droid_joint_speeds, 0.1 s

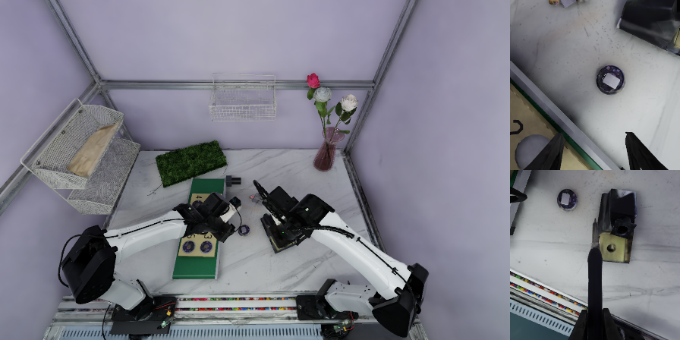R joints 44 70 72 -78 5 17, 172 -152 202, 21 10 -97, 46 -89 0, 13. L joints -46 89 58 -32 0 0, 255 43 94, 32 -32 -89, -72 -70 0, 57. Camera -126 -59 897, 63 -1 -77, -1 -100 0

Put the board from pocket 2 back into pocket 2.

[0.04, -0.16, -0.14, -0.09, 0.12, 0.45, 1.00, -0.08, 0.70, 0.64, -0.15, 0.03, 0.03, 0.39]
